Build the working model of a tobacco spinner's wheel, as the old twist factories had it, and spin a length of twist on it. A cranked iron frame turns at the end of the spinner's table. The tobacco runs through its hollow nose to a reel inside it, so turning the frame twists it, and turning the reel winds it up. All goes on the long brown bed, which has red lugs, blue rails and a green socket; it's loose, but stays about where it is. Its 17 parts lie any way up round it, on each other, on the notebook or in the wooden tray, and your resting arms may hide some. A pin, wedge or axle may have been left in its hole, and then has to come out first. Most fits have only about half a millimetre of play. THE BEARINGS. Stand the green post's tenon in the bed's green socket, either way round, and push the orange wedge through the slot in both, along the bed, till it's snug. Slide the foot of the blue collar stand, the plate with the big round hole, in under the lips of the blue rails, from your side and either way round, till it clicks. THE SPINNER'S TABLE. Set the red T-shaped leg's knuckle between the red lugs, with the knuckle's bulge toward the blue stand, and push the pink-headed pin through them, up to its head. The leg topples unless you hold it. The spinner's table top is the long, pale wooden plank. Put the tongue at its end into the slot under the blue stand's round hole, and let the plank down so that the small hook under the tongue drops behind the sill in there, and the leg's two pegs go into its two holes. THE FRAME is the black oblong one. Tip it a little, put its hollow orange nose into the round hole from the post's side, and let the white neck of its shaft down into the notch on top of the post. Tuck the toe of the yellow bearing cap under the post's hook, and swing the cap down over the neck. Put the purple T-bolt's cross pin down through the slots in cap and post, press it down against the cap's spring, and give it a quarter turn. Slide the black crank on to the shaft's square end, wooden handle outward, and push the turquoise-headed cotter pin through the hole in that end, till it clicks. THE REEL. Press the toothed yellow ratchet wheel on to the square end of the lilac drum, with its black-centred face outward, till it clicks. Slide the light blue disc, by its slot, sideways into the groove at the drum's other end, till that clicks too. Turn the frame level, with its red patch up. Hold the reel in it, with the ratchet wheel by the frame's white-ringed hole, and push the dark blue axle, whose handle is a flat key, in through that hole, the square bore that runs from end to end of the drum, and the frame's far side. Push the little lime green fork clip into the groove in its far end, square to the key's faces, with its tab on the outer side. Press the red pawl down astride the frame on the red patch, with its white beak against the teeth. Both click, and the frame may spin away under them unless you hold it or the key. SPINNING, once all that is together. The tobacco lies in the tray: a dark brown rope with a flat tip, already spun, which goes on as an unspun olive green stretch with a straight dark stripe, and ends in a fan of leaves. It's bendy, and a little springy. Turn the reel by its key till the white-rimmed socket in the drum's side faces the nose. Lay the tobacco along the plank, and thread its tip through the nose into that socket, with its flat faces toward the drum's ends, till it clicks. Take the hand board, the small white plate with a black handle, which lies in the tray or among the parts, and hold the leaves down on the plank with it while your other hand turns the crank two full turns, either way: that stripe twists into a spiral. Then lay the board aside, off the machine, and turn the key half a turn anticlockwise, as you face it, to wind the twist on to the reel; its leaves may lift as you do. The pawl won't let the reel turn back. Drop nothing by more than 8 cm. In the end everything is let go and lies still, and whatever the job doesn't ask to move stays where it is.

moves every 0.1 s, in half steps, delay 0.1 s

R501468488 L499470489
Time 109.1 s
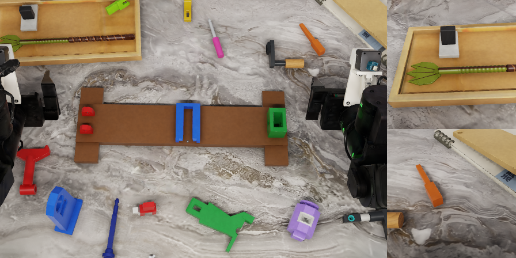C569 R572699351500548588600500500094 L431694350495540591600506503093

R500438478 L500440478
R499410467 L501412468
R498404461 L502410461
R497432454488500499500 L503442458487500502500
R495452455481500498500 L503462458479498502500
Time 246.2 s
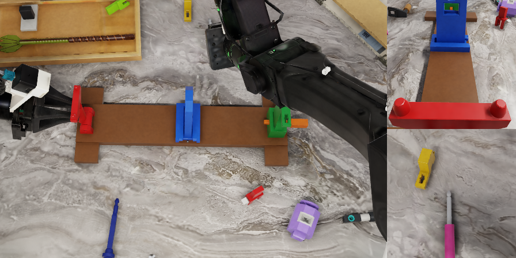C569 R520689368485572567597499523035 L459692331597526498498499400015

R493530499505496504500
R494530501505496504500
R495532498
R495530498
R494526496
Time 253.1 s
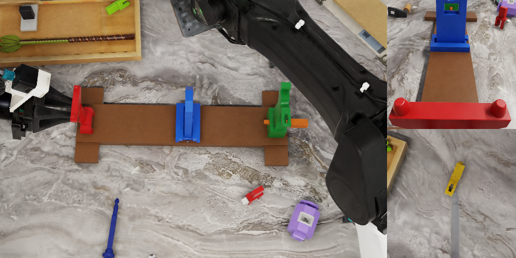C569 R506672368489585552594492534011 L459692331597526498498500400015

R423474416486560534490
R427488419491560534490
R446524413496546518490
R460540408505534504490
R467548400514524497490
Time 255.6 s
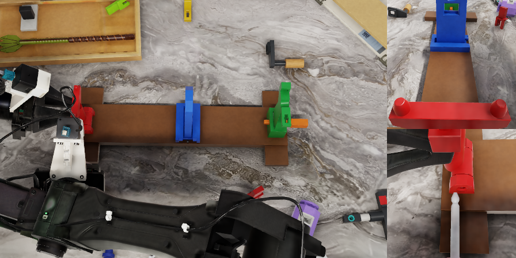C569 R459702312495573568600506501011 L459692331597526498498500400015

R513500498507502487490
R513500498507502487490
R513498498507502487490
R510500497506502490490
R508500498504500494490
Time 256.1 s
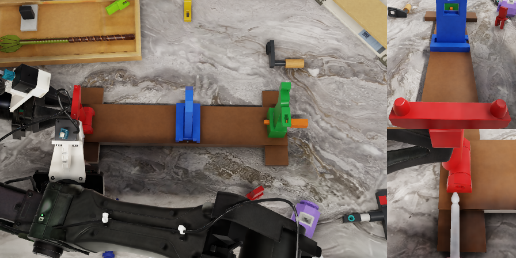C569 R460702311498572569600502500011 L459692331597526498498500400015

R504500500
hold
hold
hold
hold
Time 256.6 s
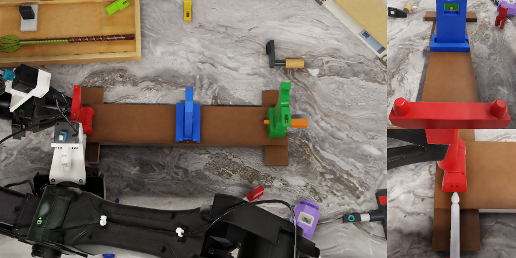C569 R461701311500571570600501500011 L459692331597526498498500400015

L500500500500500500509
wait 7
R502502504
R502504508
R501504506
R501504502
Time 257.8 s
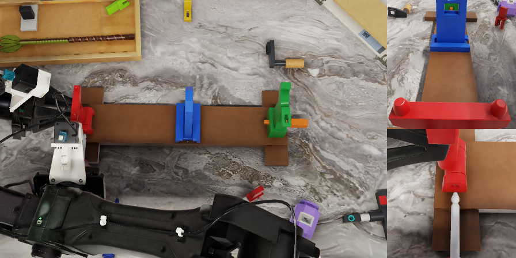C569 R461701311500571570600500500011 L459692331597526498498500400015

R501504502
R501504502
R501504502
R501504502
R501504502
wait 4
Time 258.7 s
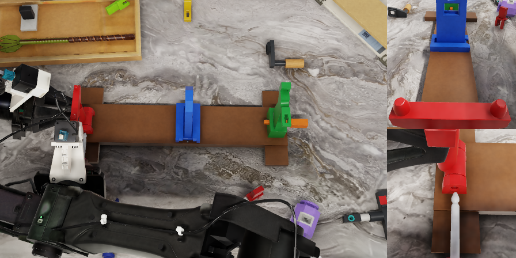C569 R461702312500571570600500500011 L459692331597526498498500400015

hold
R499502503500500500506
R500502504
R499502507
R501502506
R499502507
R499502507
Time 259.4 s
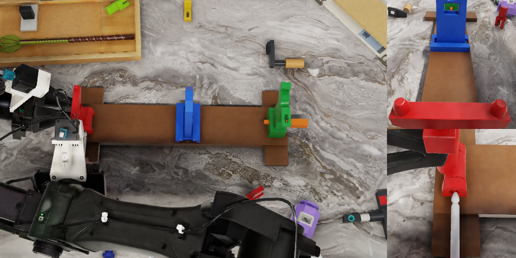C569 R461702313500571570600500500011 L459692331597526498498500400015

R498502510
R497502513
R498502517
R498500521
R498498521
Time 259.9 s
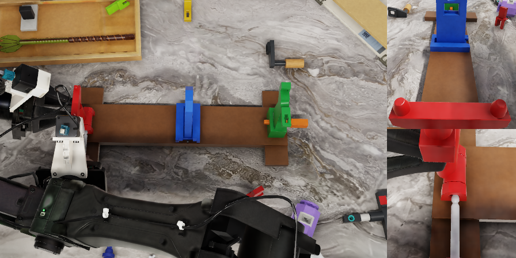C569 R461702314499572570600500501011 L459692331597526498498500400015

R498496521
R497496524
R498498526
R499498528
R499498528
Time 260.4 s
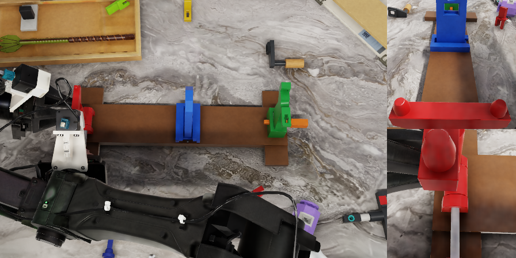C569 R461702316499572570600500501011 L459692331597526498498500400015

R498498523
R499496528
R498496530
R497498529
R498498530
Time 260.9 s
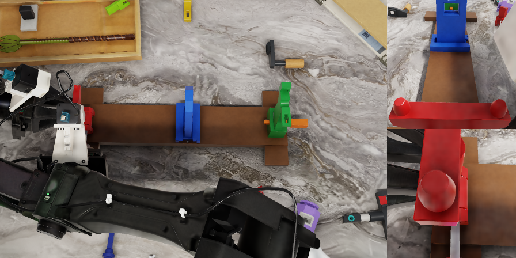C569 R461702319499572569600500501011 L459692331597526498498500400015

R499496528
R499496525
R498496526
R498496530
R498496530
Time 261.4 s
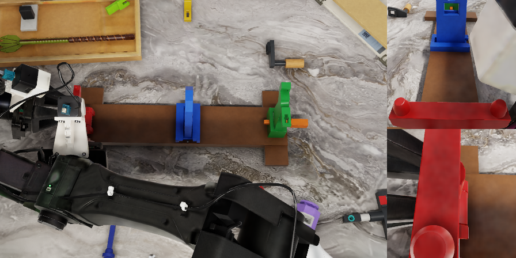C569 R461702322499572569600500502011 L459692331597526498498500400015

R498496523
R498496517
R498496517
R498496517
R498498517
R499498516
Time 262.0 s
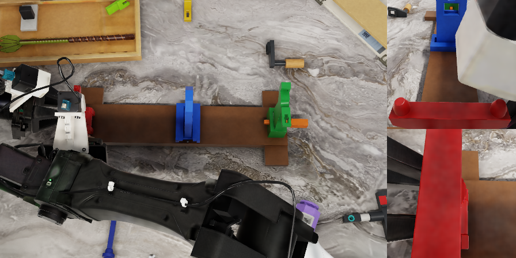C569 R461702323499572569600499501011 L459692331597526498498500400015

R500500500500500500500
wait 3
R505498509503502501500
R506496517
R506496517
R508494520503506501500
R511494526505506502500
R513492529505508502500
R516492535508508503500
R517490538508510503500
R518490540508510503500
R518490536509510500500
R519490528508508498500
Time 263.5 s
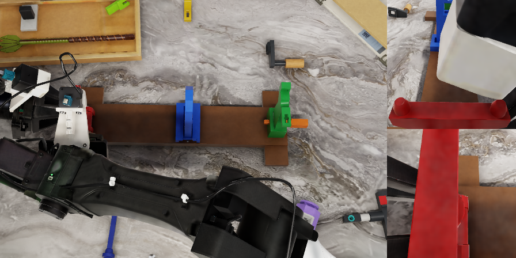C569 R461702325499572569600501501011 L459692332597526498498500400015

R519490528508508498500
R519490528508508498500
R519490528508508498500
R518490527509510500500
R519490528509510500500
R519490528509510500500
R519490528509510500500
R519490528509510500500
R514492522506508499500
R511494517504506500500
R509496513503504501500
R507498510502502499500
R505500504500502500500
R500502500498500501500
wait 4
R501502502500500500518
R501500502500500500518
R500500500500500500512
R495500489
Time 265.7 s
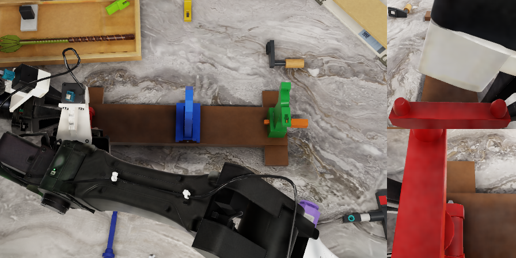C569 R462702327500573569600501500028 L459692332597526498498500400016

R495500487
R496500488
R497500490
R498500492
R500500496
hold
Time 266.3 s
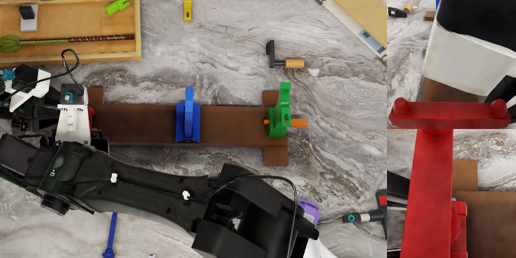C569 R461702326499573569600501501028 L459692332597526498498500400016

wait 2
R503486487
R502472474
R502458465
R501444459
R501440475505502504500
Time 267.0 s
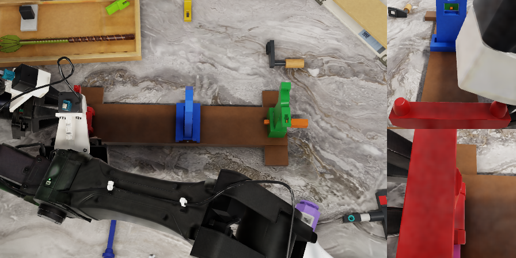C569 R461703321501574567600497502028 L459692332597526498498500400016

R501438493506504508500
R501438506507506510500
R499438512508506512500
R497438513508504512500
R494438514508504512500
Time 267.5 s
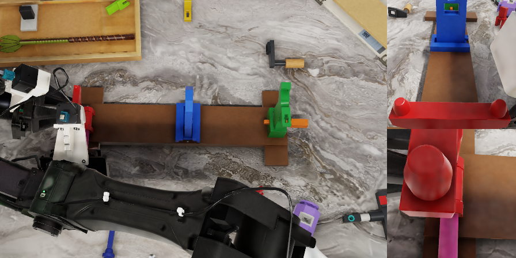C569 R462703318502575566600495502028 L459692332597526498498500400016

R493444513508504512500
R494462510506502508500
R500488504
R503506501
R502512499
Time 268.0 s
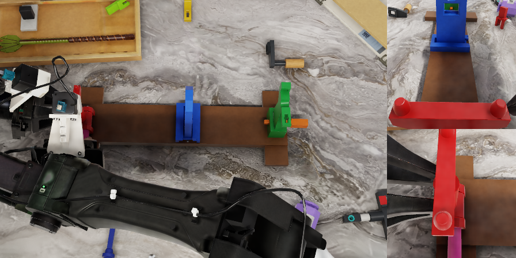C569 R461694319499572570600501501028 L459692332597526498498500400016

R504512498
R504512498
R504512498
R504512498
R504512498
R502510499
R502508499
R499506498
R499506498
R500504500
R500504500
R500504500
R499504498
R500504500
R513482498497490508540
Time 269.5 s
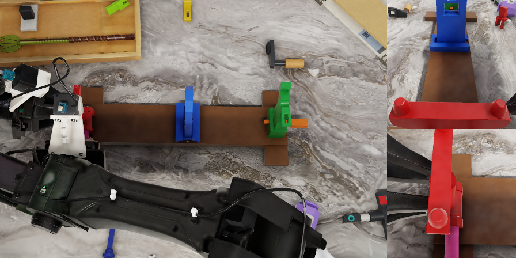C569 R461695319499572569600500501028 L459692332597526498498500400016

R526460493495480516540
R536424491494468528540
R521378498494462546522
R507356501497458555512
R501364497497454555500
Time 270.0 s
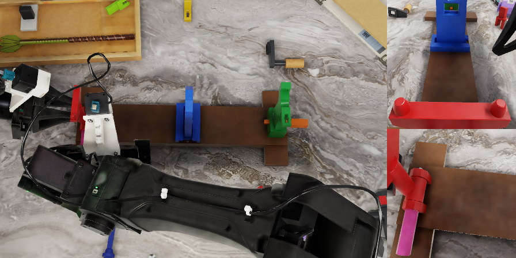C569 R473690317488575565599505513088 L459692332597526498498500400016

R503382489495450552500
R508394485493448548500
R511392481492446547500
R510384479495446547500
R514388479496444549500
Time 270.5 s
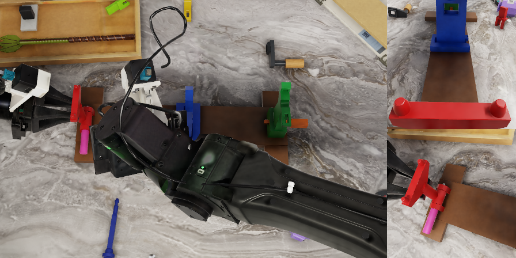C569 R482670317452571552588533535088 L459692332597526498498500400016

R519398479495444547500
R527422486496452536500
R529438492499458525500
R537462501500466513500
R548484511501474502500
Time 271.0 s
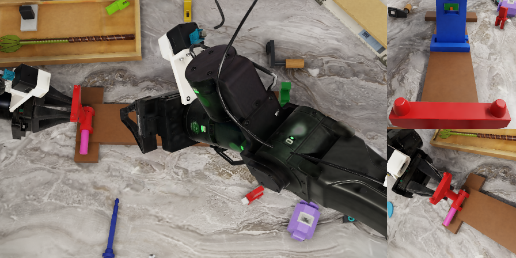C569 R491659320433563540574548548088 L459692332597526498498500400016

R533490503501480502500
R534496505502482499500
R540498513504484498500
R532496510502486499500
R542502521503488496500
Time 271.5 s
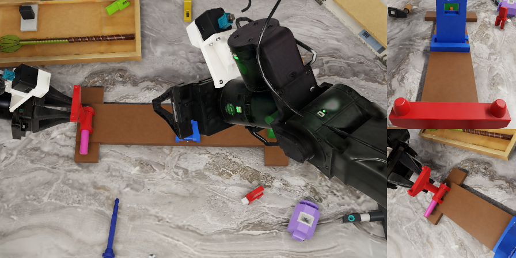C569 R502662326435566536574545550088 L459692332597526498498500400016

R543506523503486496500
R530502518502486499500
R536506526503488496500
R538506530503486496500
R528498524504486500500
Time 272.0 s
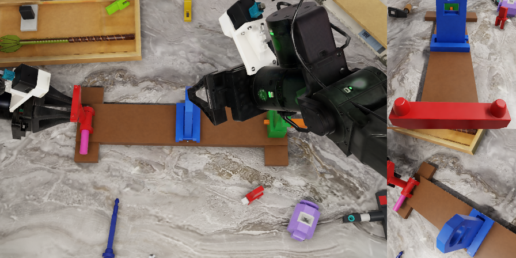C569 R514667332440572535577540550088 L459692332597526498498500400016

R534496532504488500500
R538496534505486497500
R524492530504486500500
R533496535506488499500
R538500534505488497500
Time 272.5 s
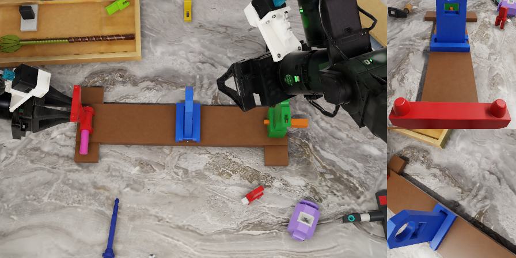C569 R525671339445576534579535551088 L459692332597526498498500400016

R526494529504488500500
R534498536504488500500
R539500536505488497500
R528496533504488500500
R536500535504490498500
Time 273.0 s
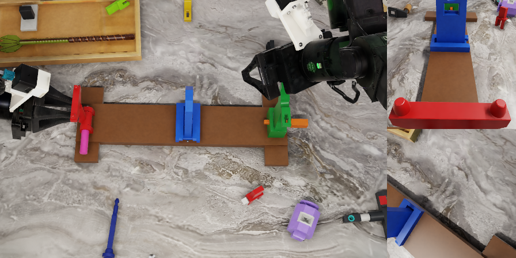C569 R537676346450580533581529551088 L459692332597526498498500400016

R540502538505488497500
R530498532504490500500
R537502537504490500500
R541504540505490497500
R530500536506490499500
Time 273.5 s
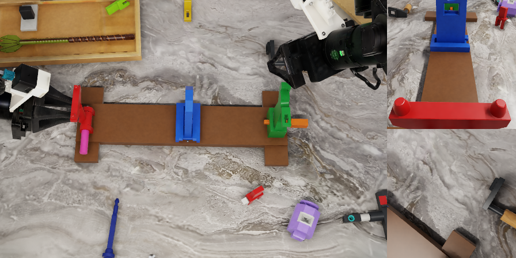C569 R546679352454583533581525553088 L459692332597526498498500400016

R538504539505490497500
R543508541504490495500
R533502537505492497500
R542508539503494496500
R548510541504494494500
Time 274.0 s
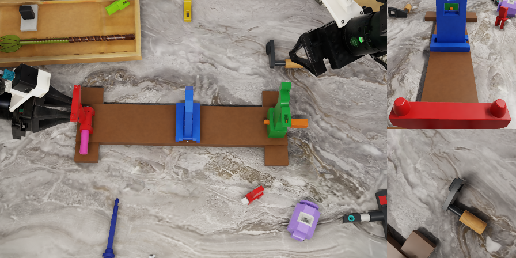C569 R556683359458585532582520554088 L459692332597526498498500400016

R538506539504494495500
R547512539504494494500
R551514541503494492500
R538508539502494495500
R545512540502494495500
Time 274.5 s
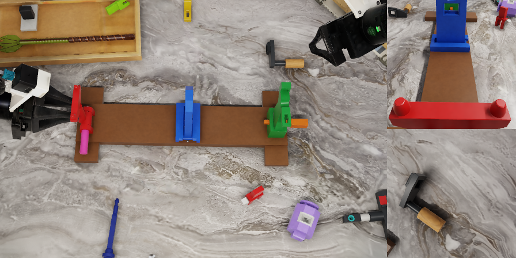C569 R567687366463587532582514555088 L459692332597526498498500400016

R550516540501494493500
R541510535502494495500
R548516536502496495500
R550518537501494493500
R541512535502494495500
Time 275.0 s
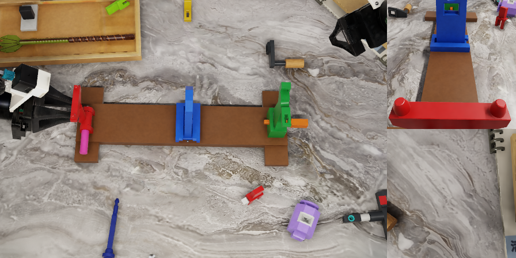C569 R578691374470590532582508556088 L459692332597526498498500400016

R543516536502496495500
R541514531502496495500
R540514534502496495500
R526510525
R521508519
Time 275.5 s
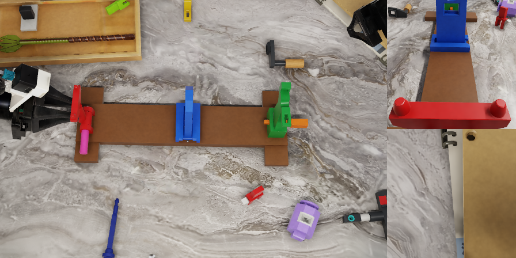C569 R587695380475591532582503556088 L459692332597526498498500400016

R517506516500496500500
R516506519
R516506519
R512506514501498502500
R511506512
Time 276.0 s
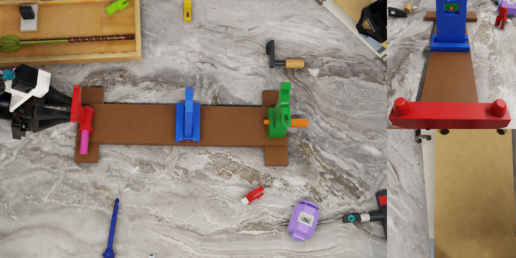C569 R592697384478592532582500557088 L459692332597526498498500400016

R508506512501498502500
R510504515
R507504514
R503502510
R498502505
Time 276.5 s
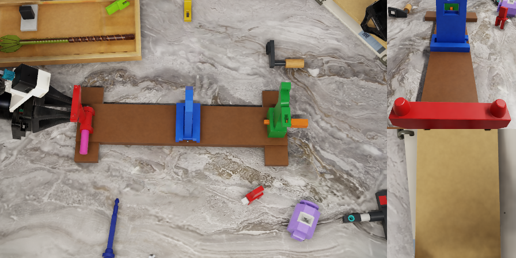C569 R595698385479592532582499557088 L459692332597526498498500400016

R496500505
R496500505
R494500505
R496500505
R493500504
